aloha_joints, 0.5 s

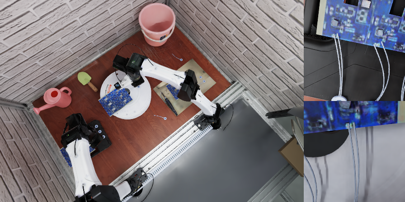R joints 29 138 138 -81 0 -55, 439 -69 117, 11 7 -99, 99 -12 10, 16. L joints -6 101 80 -70 -5 -108, 314 284 110, -1 8 -100, 98 20 0, 36. Camera 145 41 918, 17 -14 -98, -63 -78 0
[-0.106, 1.756, 1.389, -1.218, -0.080, -1.882, 0.40, 0.499, 2.407, 2.402, -1.421, -0.004, -0.964, 0.18]

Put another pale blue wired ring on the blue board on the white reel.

[-0.106, 1.756, 1.389, -1.218, -0.080, -1.882, 0.40, 0.499, 2.407, 2.402, -1.420, -0.004, -0.964, 0.35]
